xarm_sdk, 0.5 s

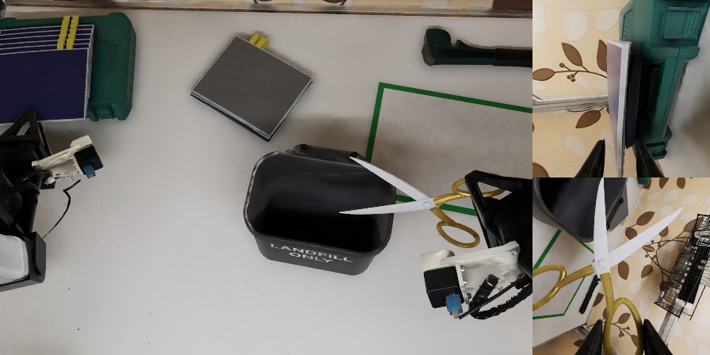R 253 -221 302, 77 38 -51, 38 36 85, 35. L 448 383 90, 98 8 -17, -17 -1 -98, 28. Camera 14 -22 908, 39 4 -92, 2 -100 -4
right.set_servo_cartesian([253.3, -220.9, 302.1, 120.9, 7.9, 120.7])
right.set_gripper_position(319)
left.set_servo_cartesian([447.6, 383.5, 89.9, -100.0, 0.0, -85.5])
left.set_gripper_position(254)

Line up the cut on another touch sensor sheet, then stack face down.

right.set_servo_cartesian([253.3, -220.9, 302.0, 120.9, 7.9, 120.8])
right.set_gripper_position(0)
left.set_servo_cartesian([447.0, 383.1, 93.8, -99.4, 0.1, -85.8])
left.set_gripper_position(261)
